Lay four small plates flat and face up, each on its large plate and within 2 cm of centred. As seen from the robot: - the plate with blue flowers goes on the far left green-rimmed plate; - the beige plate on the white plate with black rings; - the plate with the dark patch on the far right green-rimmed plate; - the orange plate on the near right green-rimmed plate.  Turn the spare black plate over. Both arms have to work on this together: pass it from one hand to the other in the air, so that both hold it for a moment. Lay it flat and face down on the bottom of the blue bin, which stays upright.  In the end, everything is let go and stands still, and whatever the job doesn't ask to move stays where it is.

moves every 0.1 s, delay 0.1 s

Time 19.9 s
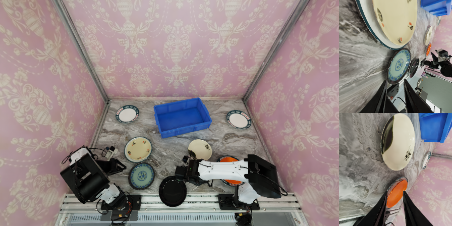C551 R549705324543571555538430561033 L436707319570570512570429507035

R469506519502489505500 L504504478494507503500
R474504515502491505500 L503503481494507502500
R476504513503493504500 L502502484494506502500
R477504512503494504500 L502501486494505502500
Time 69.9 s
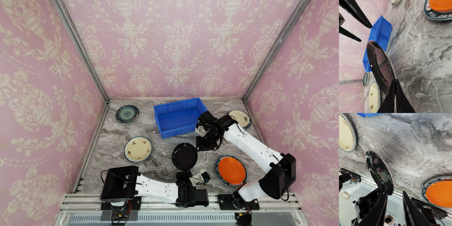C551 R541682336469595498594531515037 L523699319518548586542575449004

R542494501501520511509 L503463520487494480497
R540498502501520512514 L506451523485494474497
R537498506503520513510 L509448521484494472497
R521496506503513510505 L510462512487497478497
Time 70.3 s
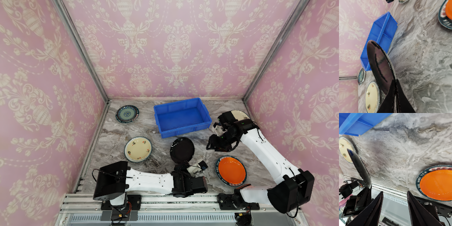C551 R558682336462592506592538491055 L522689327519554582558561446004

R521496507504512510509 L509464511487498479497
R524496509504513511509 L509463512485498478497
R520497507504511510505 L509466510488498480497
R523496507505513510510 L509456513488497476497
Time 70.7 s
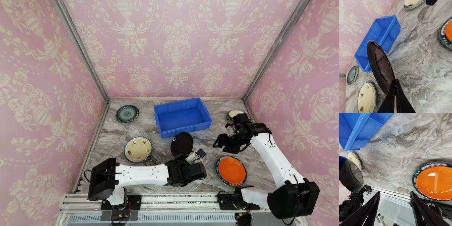C551 R568683338458590514586544474063 L522682333522560577568546444004

R524496508506513511510 L510454513487497474497
R520496507505511509505 L510460509489498478497
R524496508505513509509 L510455513488497476497
R526496509506514510509 L510453514486497474497
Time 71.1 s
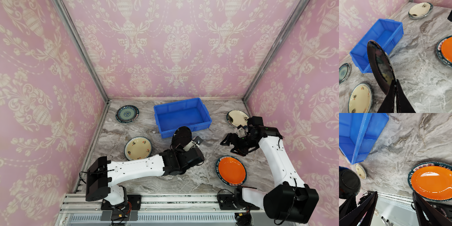C551 R576683339455587521579550464077 L523675338527564572577530444004

R521496507505511509505 L510459509489499477497
R523496508505512509510 L509460517489497475497
R524495509506513510509 L510463520487498474497
R526497509505514510509 L512459528486497471497
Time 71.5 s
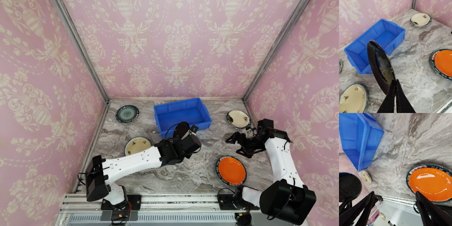C551 R585683341454583532568556452090 L522668344533567566584511447004

R522499508504511509500 L514457536486496469497
R509498507504505507500 L517469522489500475497
R501497505504501505500 L519474520488501476497
R498497504504500504500 L519471523488501474497
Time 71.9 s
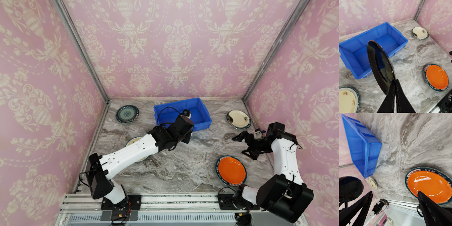C551 R592683342453580537560560446094 L521662356539568561589489455004

R498498504503500503500 L519468519491501476497
R498498503503500503500 L516464525491499474497
R499498503503500503500 L517462526490499473497
R499498503503500503500 L519465520493501476497
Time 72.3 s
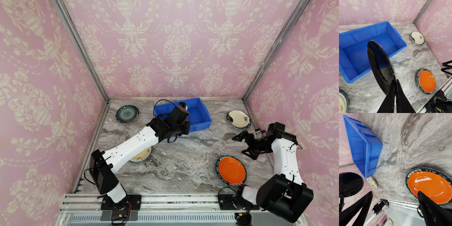C551 R591683342453580538559560447094 L523659365547568556588469463004

R499497503503500503500 L516464524492500475497
R499498503503500503500 L516462526491500473497
R498498503503500503500 L518462521494501476497
R498498503502500503500 L515460525494500475497
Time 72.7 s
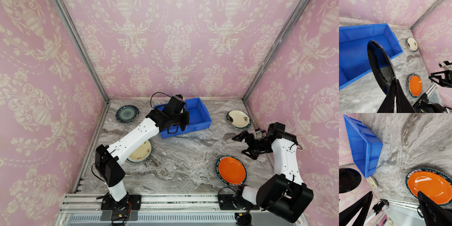C551 R591683342453580538559560447094 L523656375554566553584452474004

R498498503502500503500 L516459526492500473497
R499497503502500503500 L517460521495501476497
R499497503502500503500 L514464524494500475497
R498497503502500503500 L513467526492500474497
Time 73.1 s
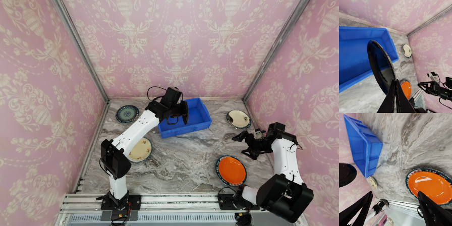C551 R591683342453580538559560447094 L523653383560563550577439485004

R498497503503500503500 L515473533491499470497
R498497503503500503500 L514481538491498468497
R498497503503500503500 L515488536491498467497
R499497503503500503500 L517488533493499468497
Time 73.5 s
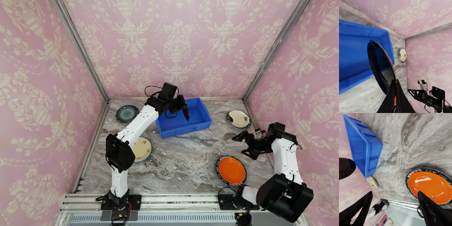C551 R591683342452580538559561447094 L523656396567557548564423502004

R499497503503500503500 L518484523496501473497
R499498502 L517481520498502475497
R499498502 L515477516500503477497
R499498502 L513477515501503479497
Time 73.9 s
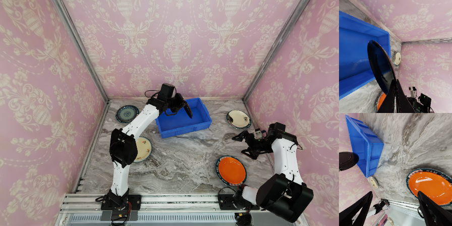C551 R591683343452579538559562448094 L525660403573550547550414514004

R499498502 L511480514501503481497
R499499502 L511480511502503483497
R499499502 L511479507503504486497
R499499502 L510477506504505487497
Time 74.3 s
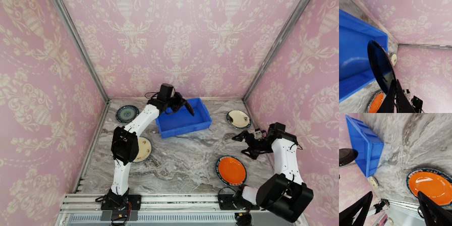C551 R591683343452579538559562448094 L525663408575546548541411521004

R499498502 L510477506505505487497
R499498502 L509477507505505487497
R499498501 L509476507505504487497
R500499501 L508476505505505488497
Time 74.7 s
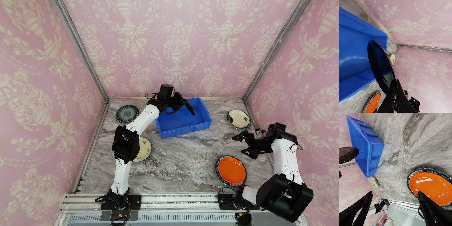C551 R591683343451578539558562448094 L526664410576544548537410524004

L508475503506505489497
L508474501506506490497
L508474500507506491497
L508474499507506491497
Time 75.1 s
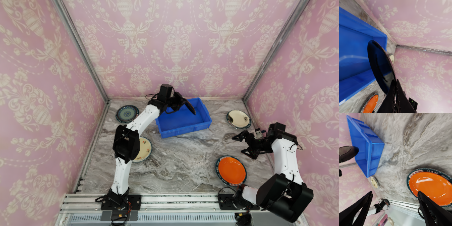C551 R591683343451578539558563448094 L526664411577543548535410525004

L508474499507506492497
L508475499507506492497
L508475499507506492497
L508476499507506492497
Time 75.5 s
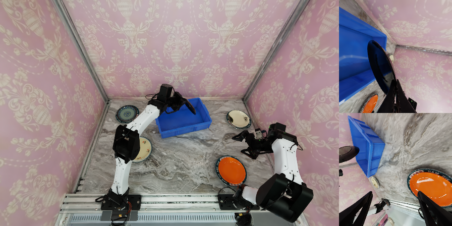C551 R591683343450577540558563449094 L526664411577542548534409525004

L508476498507506492497
L508476499507506492497
L508476498507506492497
L508476498507506492497
L507476498507506492497
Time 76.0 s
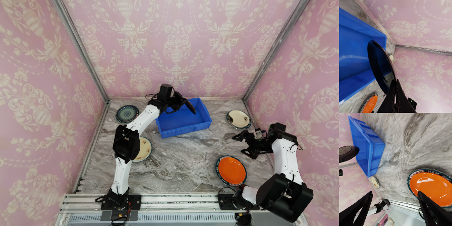C551 R591682343450577540558563449094 L526664411577542549534409525004

L507476498506506493497
L508476498506507493497
L507475498507507493497
L507475498507506493497
L507474498507506493497
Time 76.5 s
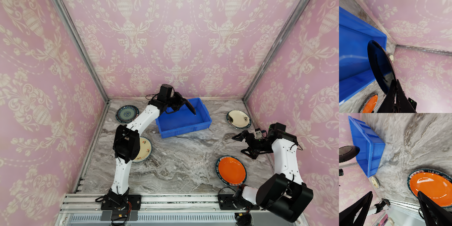C551 R591682343450577540558563449094 L526664411577542548534409525004

L507474498507506493497
L507474498507506493497
L507474498507506493497
L507474498507506493497
L506474499507506493497
L505477500506504494497
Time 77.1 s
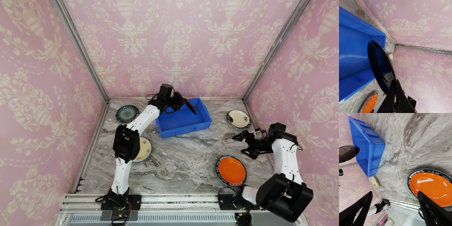C551 R591683343450577540558563449094 L527663410579539546532408523004

L504480500505503495497
L503483500504502496497
L503484500504501497497
L502485501504501497497
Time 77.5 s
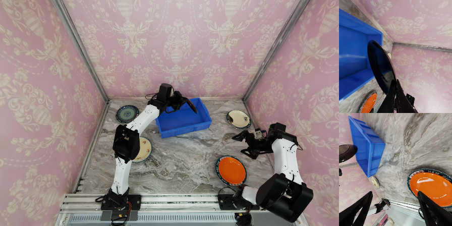C551 R591682343450577540558563449094 L527662410581537546531407521004

L502485501504501497497
L502485501504501497497
L505493502504501497497
L508501504503501498497
L513515507503501498497
